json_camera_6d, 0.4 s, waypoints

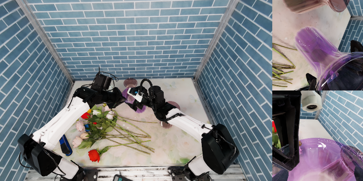R -32 32 730, -81 -23 54, 43 -87 27, 93. L -69 53 701, 61 17 78, 60 -74 -31, 7. Camera 846, -2 -63 -78
{"right": {"position": [-0.032, 0.032, 0.730], "rotation": [-0.411, -0.446, -0.795, 0.425, -0.865, 0.265], "gripper": 0.093}, "left": {"position": [-0.069, 0.053, 0.701], "rotation": [-0.519, -0.652, 0.552, 0.602, -0.738, -0.306], "gripper": 0.007}}

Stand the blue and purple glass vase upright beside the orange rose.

{"right": {"position": [-0.034, 0.038, 0.733], "rotation": [-0.421, -0.450, -0.787, 0.409, -0.869, 0.278], "gripper": 0.092}, "left": {"position": [-0.070, 0.051, 0.700], "rotation": [-0.514, -0.661, 0.547, 0.601, -0.732, -0.320], "gripper": 0.000}}
